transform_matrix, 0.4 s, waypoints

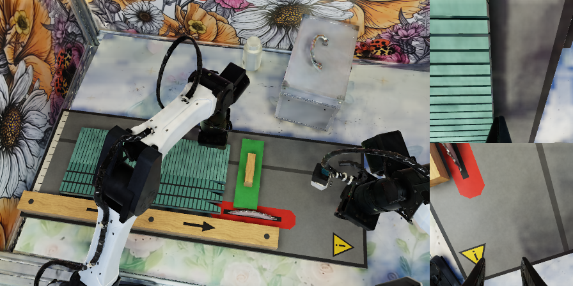R 197 -215 137, 13 25 -96, 89 -45 0, 37. L 383 64 65, 4 -1 -100, 99 -11 4, 0. Camera -37 37 896, 45 3 -89, 3 -100 -2
right matrix: 0.428 0.895 0.126 0.197 0.860 -0.446 0.247 -0.215 0.278 0.003 -0.961 0.137; gripper: 0.037
left matrix: 0.113 0.993 0.036 0.383 0.994 -0.112 -0.013 0.064 -0.009 0.037 -0.999 0.065; gripper: 0.000

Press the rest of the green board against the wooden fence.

right matrix: 0.435 0.892 0.125 0.197 0.858 -0.453 0.242 -0.216 0.272 0.002 -0.962 0.137
left matrix: 0.118 0.987 -0.113 0.341 0.993 -0.118 0.007 0.072 -0.007 -0.113 -0.994 0.067
